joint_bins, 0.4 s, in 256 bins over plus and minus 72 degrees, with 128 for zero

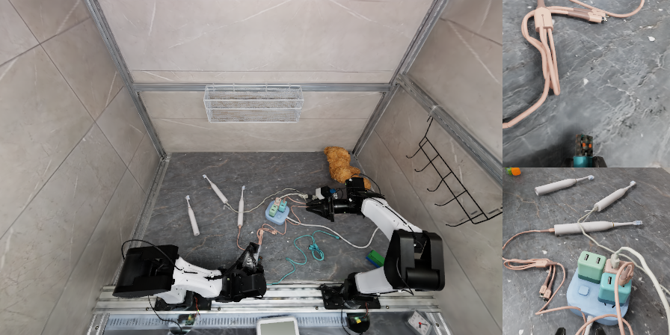R joints -5 84 52 -41 -67 -72, 287 -176 167, 19 91 -37, 98 -21 -1, 18. L joints -87 80 20 7 -39 -55, 117 31 32, 65 -43 -63, -40 -89 21, 13. Camera -121 67 886, 65 -1 -76, -1 -100 1

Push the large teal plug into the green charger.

128 128 128 128 128 128 46 148 123 154 94 150 181 0
